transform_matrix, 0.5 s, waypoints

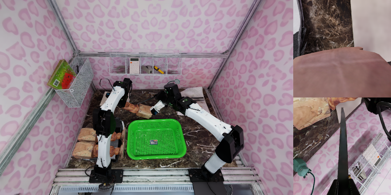R 407 -12 273, 67 49 -55, 14 64 75, 15. L 457 251 142, 21 30 -93, 97 -16 17, 53. Camera -119 52 889, 65 0 -76, -1 -100 -1
right matrix: -0.725 0.139 0.675 0.407 0.584 0.644 0.494 -0.012 -0.366 0.752 -0.548 0.273; gripper: 0.015
left matrix: 0.098 0.973 0.208 0.457 0.941 -0.158 0.299 0.251 0.324 0.166 -0.931 0.142; gripper: 0.053

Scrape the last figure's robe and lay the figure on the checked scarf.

right matrix: -0.690 0.152 0.707 0.395 0.619 0.631 0.468 -0.046 -0.375 0.761 -0.530 0.284; gripper: 0.000
left matrix: 0.096 0.972 0.215 0.457 0.942 -0.158 0.295 0.248 0.321 0.174 -0.931 0.143; gripper: 0.013
